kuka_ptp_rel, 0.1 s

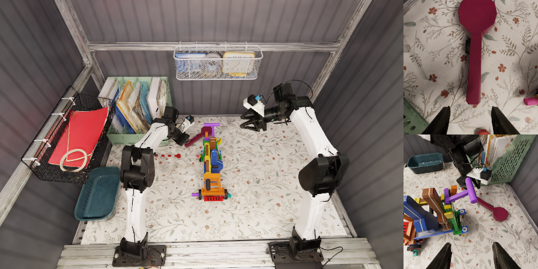R joints 5 118 124 -68 -55 -56, 446 -125 288, 17 84 -51, 98 -20 0, 46. L joints -11 129 108 -42 16 35, 523 145 82, 36 -37 -86, -75 -66 -3, 46. Camera -107 67 894, 63 -1 -78, -2 -100 0

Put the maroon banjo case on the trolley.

L: PTP_REL {A1 0.09, A2 0.26, A3 -0.07, A4 -0.10, A5 0.10, A6 0.29}
L: GRIP(45.3)
